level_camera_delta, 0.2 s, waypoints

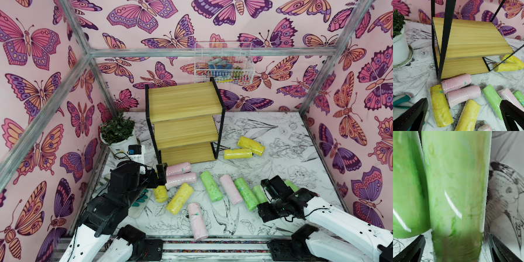R 294 840 267, -7 98 20, 96 1 27, 79. L -163 611 351, 23 50 84, 96 -25 -11, 89. Camera 867, -1 77 64, 100 1 0

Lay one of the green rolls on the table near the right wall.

R500500500501501499421 L500500500500500500477
